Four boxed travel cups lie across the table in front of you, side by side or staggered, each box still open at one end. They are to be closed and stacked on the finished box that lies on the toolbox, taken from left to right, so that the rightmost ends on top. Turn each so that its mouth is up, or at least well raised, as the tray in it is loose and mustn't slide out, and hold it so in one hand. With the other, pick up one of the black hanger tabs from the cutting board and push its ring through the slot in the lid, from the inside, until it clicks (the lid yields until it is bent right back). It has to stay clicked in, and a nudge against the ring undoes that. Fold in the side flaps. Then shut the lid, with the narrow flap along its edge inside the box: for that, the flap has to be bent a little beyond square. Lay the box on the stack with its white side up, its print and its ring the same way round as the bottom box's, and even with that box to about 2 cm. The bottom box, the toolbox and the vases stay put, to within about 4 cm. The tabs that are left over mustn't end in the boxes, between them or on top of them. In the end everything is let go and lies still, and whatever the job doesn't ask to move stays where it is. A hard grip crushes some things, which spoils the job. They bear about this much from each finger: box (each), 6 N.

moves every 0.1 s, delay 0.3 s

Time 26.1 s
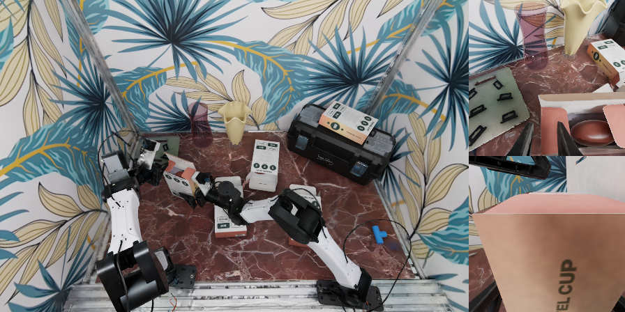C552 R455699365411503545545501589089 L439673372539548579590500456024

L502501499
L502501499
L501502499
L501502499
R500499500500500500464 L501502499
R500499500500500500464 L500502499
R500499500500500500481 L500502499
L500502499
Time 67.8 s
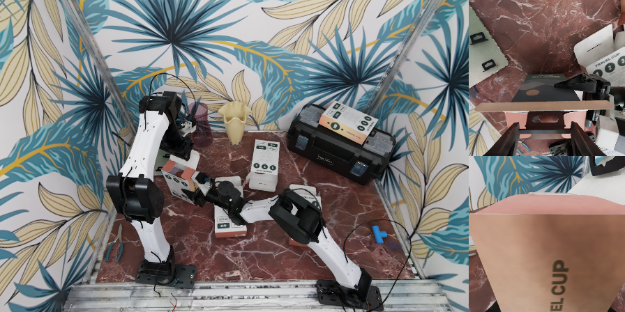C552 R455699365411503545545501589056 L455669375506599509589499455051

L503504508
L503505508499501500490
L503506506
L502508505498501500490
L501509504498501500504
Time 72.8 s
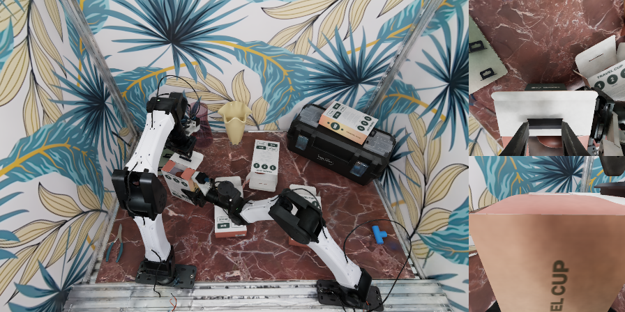C552 R455699364411503545545501589056 L458673380506599511590499456032

L499504498498500501500
L497508495497499502500
L497512495496499502500
L497515494496499502500
L499516496497499502500
L500515498
L500516500
L501519500497500501500
L501519500496500501500
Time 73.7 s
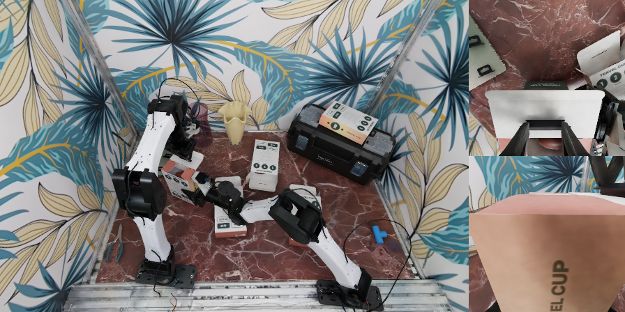C552 R455699364411503545545501589056 L457676379505600509590500457032

L500518500496500501500
L500518499495500501500
L500518499495500501500
L500518499495500501500
L500518499495500501500
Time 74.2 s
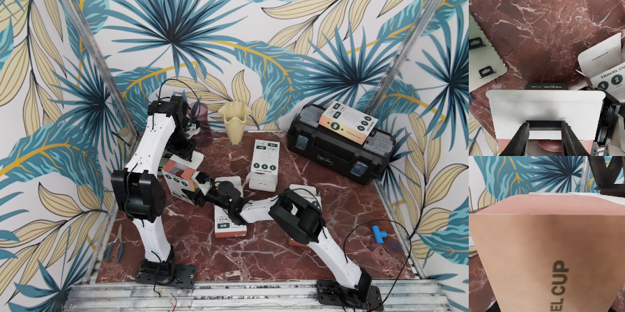C552 R455699365411503545545501589056 L457676379504599511590501457032

L500517499495500501500
L500517499495500501500
L500517499495500501500
L500517499495500501500
L500517499495500501500
L499517499495500501500
L499517498495500501500
L499510498494500501500
L499503497494500501500
L498495497494500501530
L498490497494500501530
L498492496495500501516
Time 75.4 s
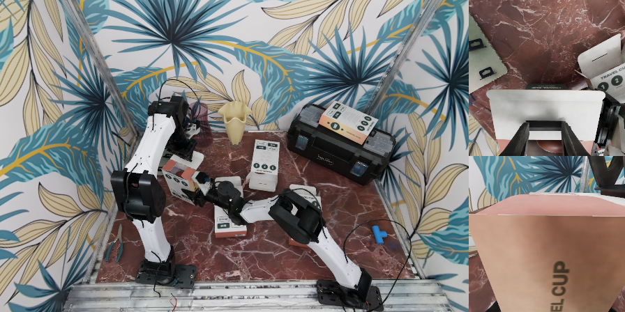C552 R455699365411503545545501589056 L458676379504599511590501457032

L498495495496500501500
L498501494496500501500
L499502497
L499502499
hold
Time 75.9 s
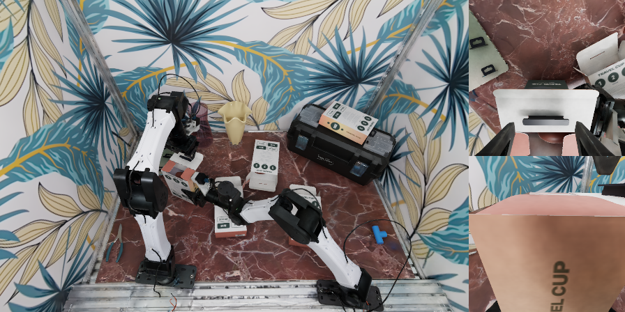C552 R455699364411503545545499589056 L457673379504600508590500457061

hold
hold
hold
hold
hold
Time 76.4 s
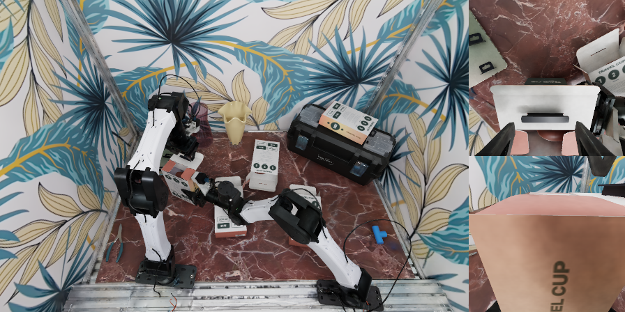C552 R455699364411503545545500589056 L457673379503600506590500457061

L500500500500500500471
L500500500500500500471
L500500500500500500484
hold
hold
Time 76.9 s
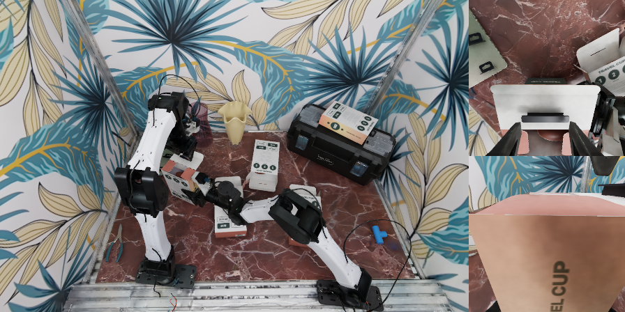C552 R455699364411503545545500589056 L457673379503600506590500457041

hold
L500504500
L500509500501500500500
L500512500
L500514499
L500508500503500499500
L500510500
L500513500
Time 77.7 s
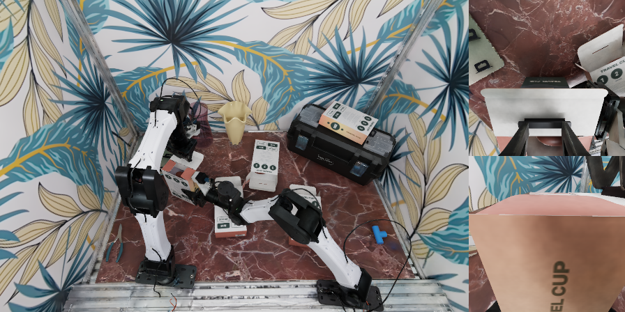C552 R455699365411503545545501589056 L457676378503600504590499457033

L500515500
L500515499
L500518499
L501517499
L501517499
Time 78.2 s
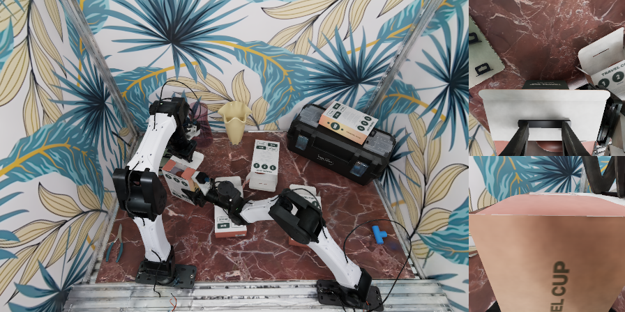C552 R455699365411503545545501589056 L457677378504600507590500457033

L501517499497501500500
L500517499497500500500
L500517499497500500500
L500517499496500500500
L501517499496501500500
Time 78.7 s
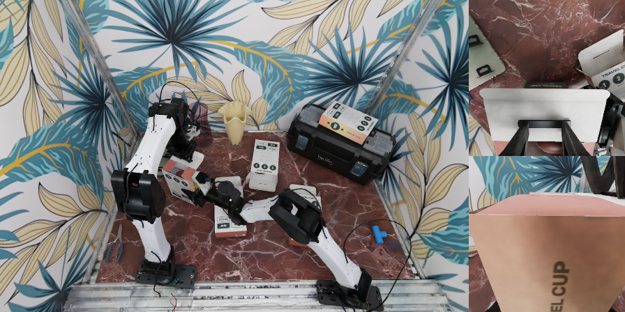C552 R455699365411503545546502589056 L457677378504599510590501457033

L501517499496501500500
L501517499496501500500
L500517499496500501500
L500517499496500501500
L501517499496500500500
L500517499496500500500
L500508499496500501500
L501500499495501501500
L501492500495501501529
L500484500496500501529
L500486497498500501516
L499491493
L499499492497500500500
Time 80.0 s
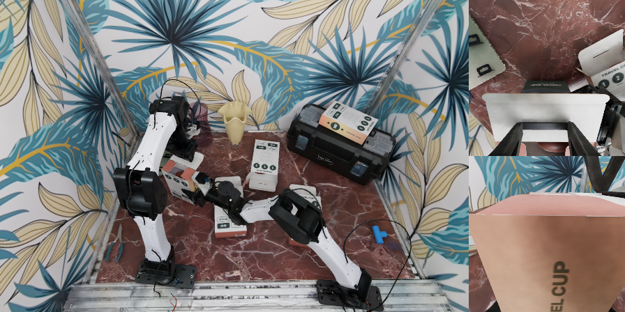C552 R455699365411503545545500589056 L457676380504600508590500457053

L500500494
L500500497
L501500498
hold
hold
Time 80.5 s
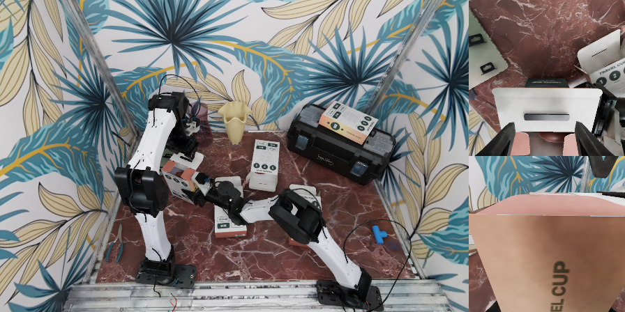C552 R455699365411503545545499589056 L457673379503600506590500457061

L500495499504500498500
L501491499508500496500
L501487504509491494460
L502481511509481493460
L501479519508468491462
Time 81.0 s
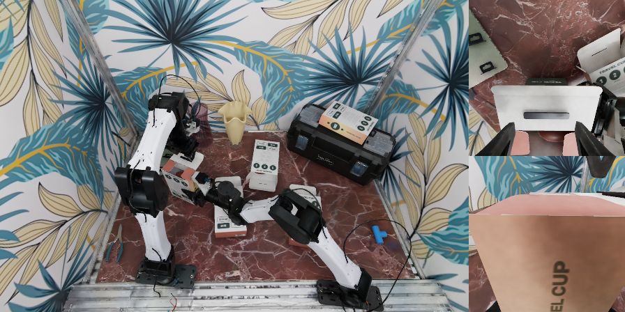C552 R455699365411503545545500589056 L457674379503600506590500457061

L499479525506458490483
L499490526502451489493
L499501525498447487500
L499508525497441485500
L499507528498436484505
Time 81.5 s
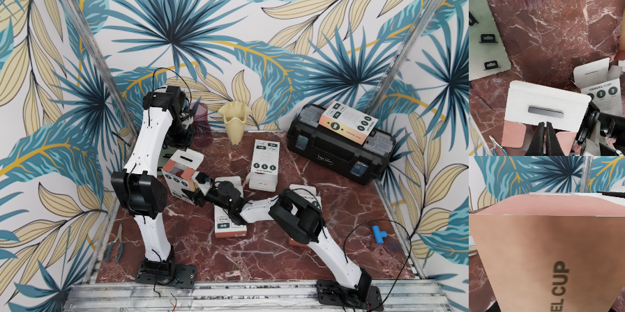C552 R455699365411503545545501589056 L458667383507598517598496483001

L499504529499437484505
L499502531501439485505
L498502527501447487505
L498503524501454489505
L498510520500466492505
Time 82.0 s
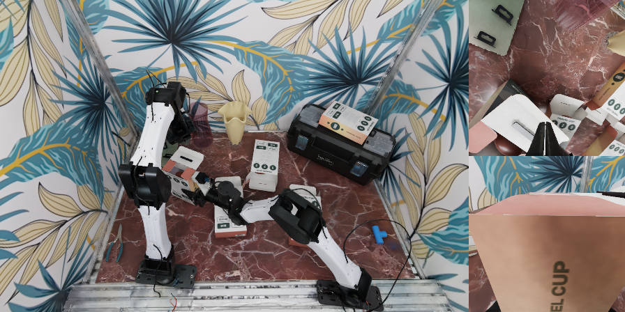C552 R455699365411503545545501589056 L458669392509598519585483549000

L498517517498474494505
L498530515496484497505
L499542513494490499505
L499546511493494500505
L499543511494496501505
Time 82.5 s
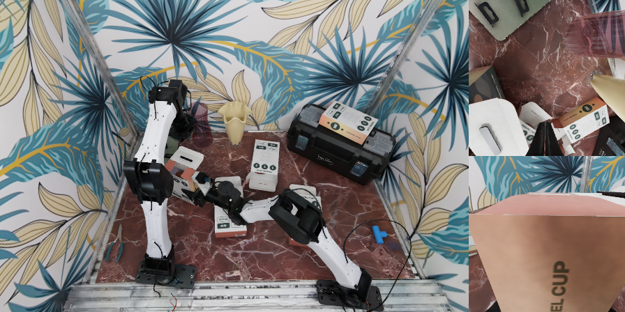C552 R455699365411503545545501589056 L459671398509597522553476582000

L496525506497497501505
L494511498499498501505
L491498491500498500505
L488489486
L487478487503498500500
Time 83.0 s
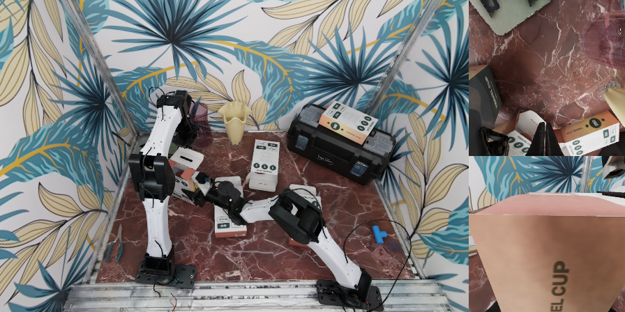C552 R455699365411503545545501589056 L459685400508599513548484586001

L488474487505499500500
L490477486503500500500
L491481484
L490485484501500500500
L489486482502500500500
